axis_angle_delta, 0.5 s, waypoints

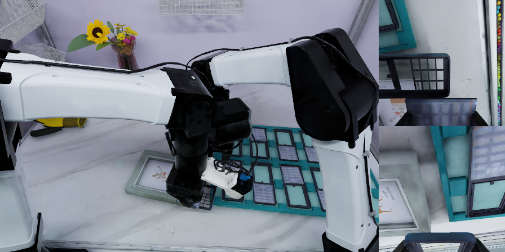R 225 -56 75, -35 5 -94, -23 -97 4, 53. L 129 -14 110, 0 1 -100, -97 25 0, 51. Camera -148 -32 558, 73 5 -68, 5 -100 -2

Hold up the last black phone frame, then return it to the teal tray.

right position: -0.1 2.0 0.6; rotation: 0.79 -0.01 -0.61 1.9; gripper: 4.0
left position: 0.0 -0.1 0.1; rotation: -0.06 -0.03 1.00 0.4; gripper: 4.8
